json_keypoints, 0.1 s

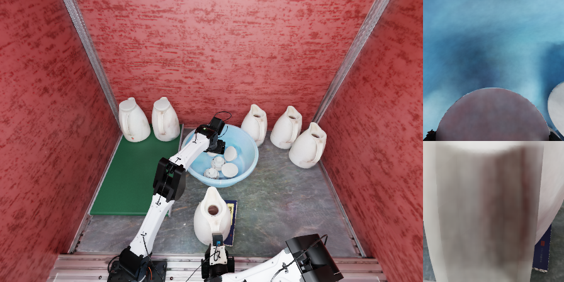R 57 28 113, 83 4 -56, 6 -100 1, 23. L 534 25 79, 46 -11 -88, -22 -97 0, 77. Camera -125 66 867, 67 -3 -74, -2 -100 3
{"right": {"points": [-42.5, 22.9, 180.0, 55.8, 49.6, 113.0, 58.4, 6.4, 113.5]}, "left": {"points": [478.0, 37.6, 184.6, 522.7, -22.2, 79.0, 544.3, 72.0, 79.0]}}

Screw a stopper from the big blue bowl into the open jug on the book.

{"right": {"points": [-42.7, 22.6, 179.8, 56.4, 37.8, 113.1, 57.5, 17.8, 113.3]}, "left": {"points": [439.5, 31.5, 247.6, 493.7, -9.9, 144.9, 504.6, 45.5, 143.8]}}
